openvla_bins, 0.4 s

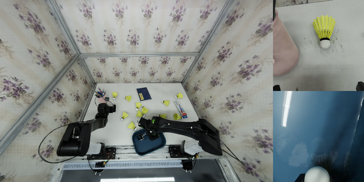R 117 351 686, 3 65 76, -35 -71 62, 28. L -260 130 823, -4 -37 93, 99 7 7, 89. Camera 791, 1 -65 -76

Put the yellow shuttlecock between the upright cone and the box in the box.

128 133 133 129 128 128 45 128 128 128 128 128 128 255
